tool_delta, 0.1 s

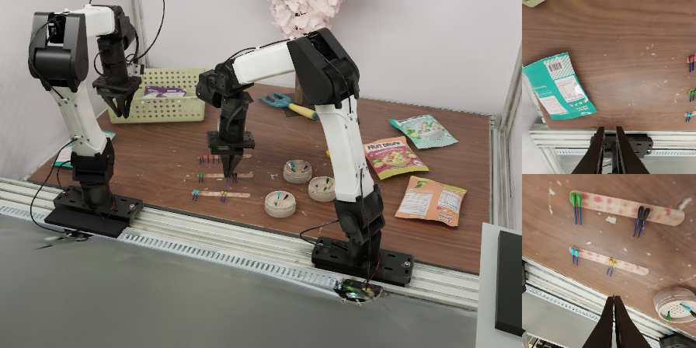R -80 752 1130, -12 99 -7, 98 13 17, 5. L -348 687 1299, 1 100 4, 95 0 -31, 15. Camera 828, 0 56 83, 100 0 0

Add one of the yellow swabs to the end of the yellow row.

R493508529493487531497 L500500500500500500501
